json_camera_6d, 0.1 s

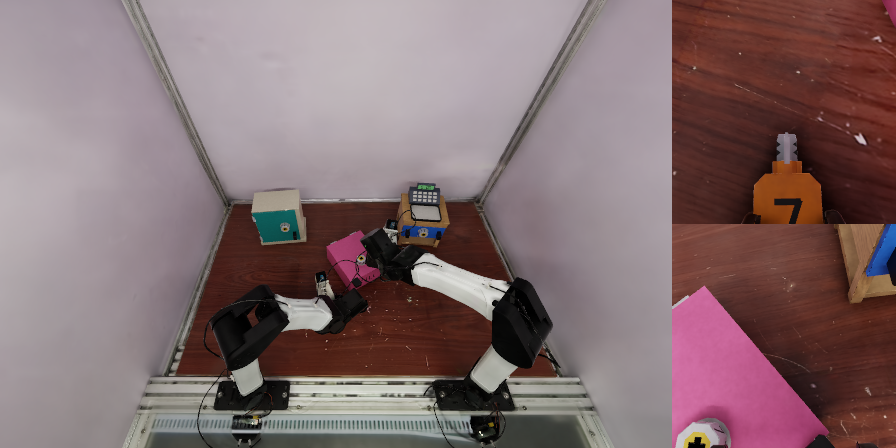R 152 93 865, 7 -10 99, 98 19 -5, 56. L -41 255 904, -21 -6 98, 96 -22 19, 29. Camera 873, -2 -64 -77
{"right": {"position": [0.152, 0.093, 0.865], "rotation": [0.185, -0.976, -0.116, 0.980, 0.192, -0.054], "gripper": 0.056}, "left": {"position": [-0.041, 0.255, 0.904], "rotation": [-0.206, -0.973, -0.106, 0.956, -0.223, 0.192], "gripper": 0.029}}

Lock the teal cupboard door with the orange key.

{"right": {"position": [0.152, 0.093, 0.865], "rotation": [0.184, -0.976, -0.115, 0.980, 0.191, -0.055], "gripper": 0.056}, "left": {"position": [-0.038, 0.230, 0.882], "rotation": [-0.250, -0.965, -0.085, 0.956, -0.260, 0.135], "gripper": 0.000}}
